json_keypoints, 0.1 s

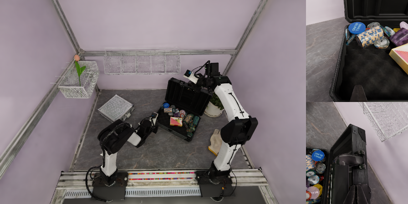R 505 -198 306, 64 44 -63, 76 -50 42, 3. L 365 24 63, 79 -49 -37, -53 -85 1, 0. Camera -118 56 879, 63 -1 -78, -2 -100 0
{"right": {"points": [428.1, -251.0, 382.1, 496.1, -192.6, 301.5, 513.7, -204.3, 311.2]}, "left": {"points": [269.9, 83.5, 106.9, 359.5, 16.0, 63.2, 370.0, 33.0, 63.0]}}

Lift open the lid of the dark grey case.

{"right": {"points": [430.1, -252.3, 371.2, 492.7, -189.3, 289.9, 508.7, -198.9, 297.2]}, "left": {"points": [268.9, 84.9, 103.6, 357.4, 18.3, 56.4, 367.9, 35.3, 56.4]}}
